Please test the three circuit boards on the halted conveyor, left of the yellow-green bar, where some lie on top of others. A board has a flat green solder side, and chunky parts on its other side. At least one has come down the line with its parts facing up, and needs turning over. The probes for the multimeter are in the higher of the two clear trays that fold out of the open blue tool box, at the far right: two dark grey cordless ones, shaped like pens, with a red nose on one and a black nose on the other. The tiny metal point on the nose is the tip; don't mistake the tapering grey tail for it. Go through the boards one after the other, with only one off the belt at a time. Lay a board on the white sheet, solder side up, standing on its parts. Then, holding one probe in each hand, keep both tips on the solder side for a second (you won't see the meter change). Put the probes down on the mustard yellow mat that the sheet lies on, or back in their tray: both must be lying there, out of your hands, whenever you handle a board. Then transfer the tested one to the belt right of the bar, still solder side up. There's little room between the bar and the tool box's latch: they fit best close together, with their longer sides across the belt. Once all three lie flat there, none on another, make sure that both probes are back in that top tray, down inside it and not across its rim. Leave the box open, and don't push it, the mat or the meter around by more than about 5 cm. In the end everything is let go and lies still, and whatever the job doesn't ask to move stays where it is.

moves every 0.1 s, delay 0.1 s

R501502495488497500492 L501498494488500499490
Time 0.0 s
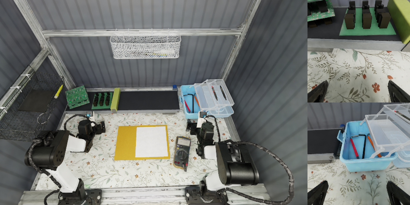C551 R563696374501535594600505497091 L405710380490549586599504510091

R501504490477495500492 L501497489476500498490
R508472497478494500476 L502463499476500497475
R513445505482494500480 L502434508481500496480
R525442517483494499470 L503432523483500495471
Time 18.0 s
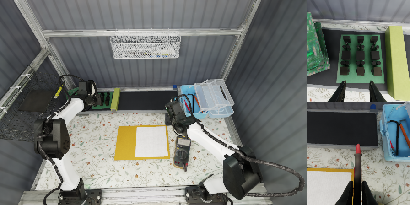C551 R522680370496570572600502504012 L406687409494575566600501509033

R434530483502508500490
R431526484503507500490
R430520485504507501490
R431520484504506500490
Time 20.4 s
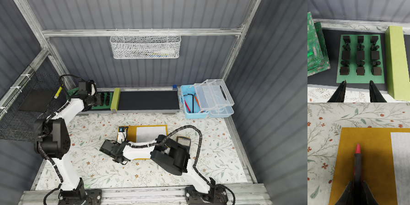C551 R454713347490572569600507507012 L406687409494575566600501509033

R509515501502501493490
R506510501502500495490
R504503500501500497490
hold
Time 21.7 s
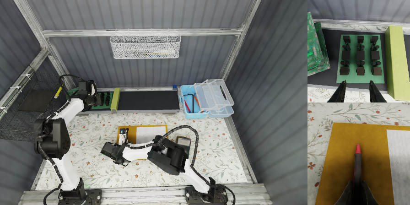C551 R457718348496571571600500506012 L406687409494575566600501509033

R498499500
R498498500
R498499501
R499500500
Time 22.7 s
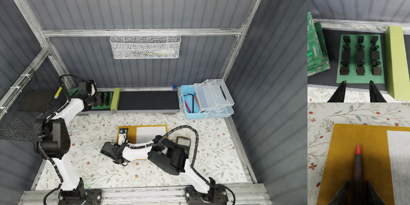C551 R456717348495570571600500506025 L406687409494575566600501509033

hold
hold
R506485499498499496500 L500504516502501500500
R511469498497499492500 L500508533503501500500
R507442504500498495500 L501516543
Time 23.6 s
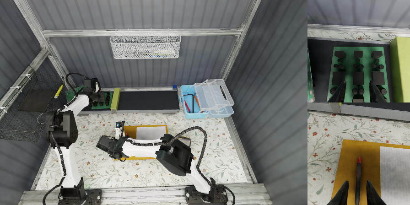C551 R457698349492567574599499511025 L407696424494574567600500508033

R561427532535496514506 L500516510
R560431529536494512508 L500517504
R558429525535492512505 L500518500500501500500
R550433522532492510507 L500519496498501500500
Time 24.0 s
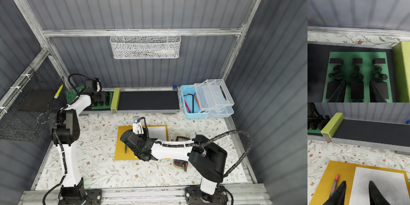C551 R479683356484544588599501517034 L407699427494573568600500508033

R545440518529491509505 L499518494496501500500
R537457514521494505505 L499515495496500500500
R534472510514497502500 L499513495497500500500
R518479506509497503500 L499512495
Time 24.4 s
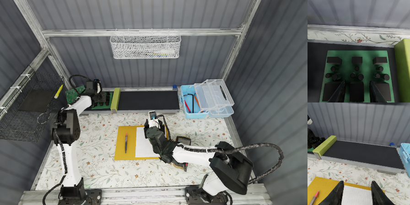C551 R497672362481524595598499520041 L407701427495573568600500508033

R507483501507497504500 L499511495
R500486499505496504500 L499511495
R499488498504496504500 L499511495
R500489498504497505500 L499510496
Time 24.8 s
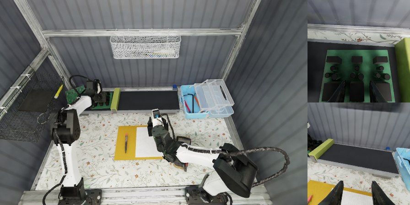C551 R500670363481521596598497520042 L407702427495574568600500508033

R501489498504497505500 L499507497
R501490499503498505500 L499504498
R501492500502499503500
R500495500
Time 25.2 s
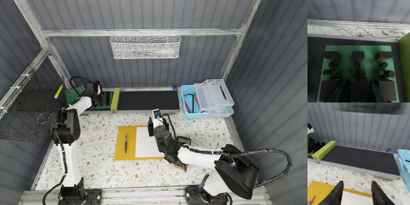C551 R500668363478518596598499522042 L407704426495575566600500508033

hold
hold
hold
L500499500500500501466
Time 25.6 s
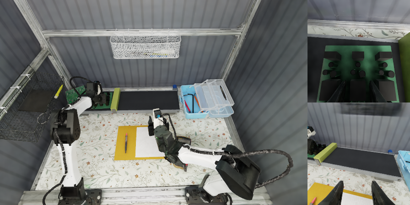C551 R500667363478517596597500523042 L407704426495575566600500508033

L500499500500500501466
L499499500500500501479
L499499500500500501479
L500499500500500501479
L500486492496500500490
L501474485491500500490
L506449483493499497490
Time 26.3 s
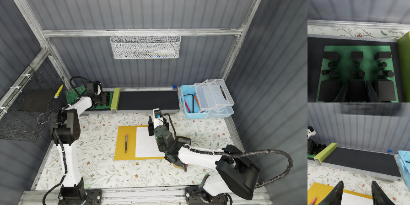C551 R500667363478517596597500523042 L407704425495576565600499508022

L511426483496498493490
L532416480504496482490
L552408477511494471490
L569412472514492462490
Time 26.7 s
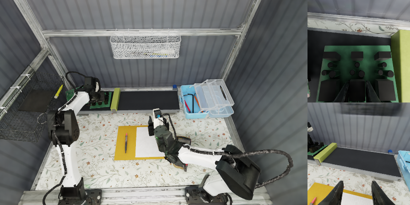C551 R500667363478517596597500523042 L409694420498581559599494511022

L582424469515493456490
L587436472516494449490
L587440475517493443490
L582439480519492437490
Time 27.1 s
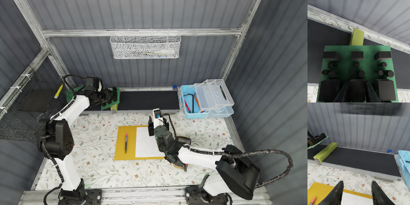C551 R500667363478517596597500523042 L431680408522572566589457517022

L579433483522492432490
L573432484522492431490
L568432483522492431490
L560435484519493438490
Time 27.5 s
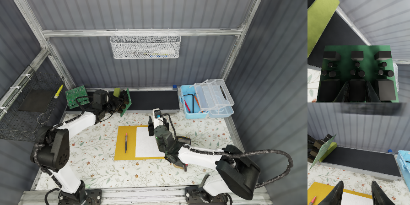C551 R500667363478517596597500523042 L453681398545549575551417523022

L553439485517493444490
L544455488511495458490
L537477489505498470490
L523484494503499481490
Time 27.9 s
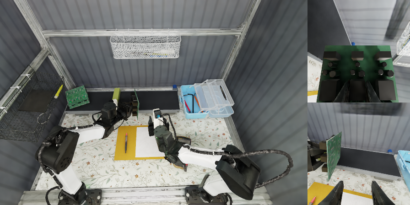C551 R500667363478517596597500522042 L470678391556523580510403521022

L512481499504499487490
L505472503507499490490
L504468503509499491490
L505471502508500492490
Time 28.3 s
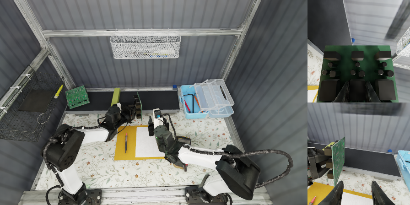C551 R500667363478517596597500522042 L474681389557522579503403525022

L505473502507500493490
L504476502507500494490
L503480502506500496490
L502484501504500497490
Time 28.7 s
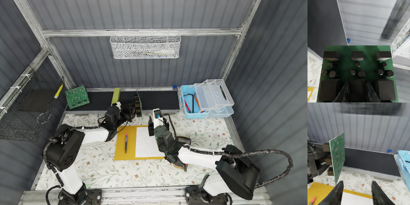C551 R500667363478517596597500522042 L474677390557517581498402521022

L502489501503501498490
L502492500
L502493500
L501494500
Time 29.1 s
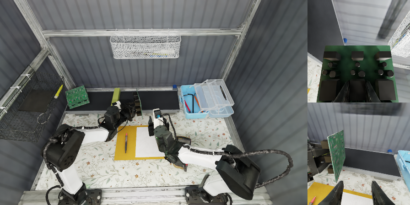C551 R500667363478517596597500522042 L474675391557514581496402519022

L501495500
L501495500
L501496500
L500497500
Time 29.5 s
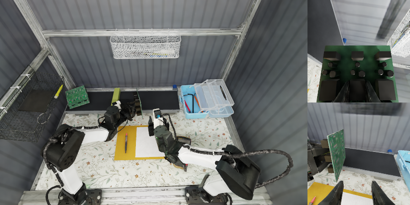C551 R500667363478517596597500522042 L474675391557513581496402518022

L500498500
hold
hold
hold
